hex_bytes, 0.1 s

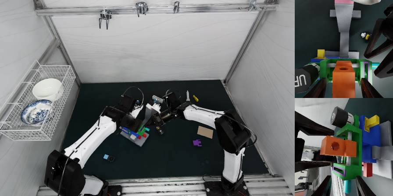R -1 733 421, -88 39 -28, 22 85 49, 40. L -71 709 420, 24 89 39, 85 0 -52, 59. Camera 875, 0 77 64, 100 1 0

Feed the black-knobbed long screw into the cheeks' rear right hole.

80D7E57C28008008008B37FC7FD7B48058067FD570
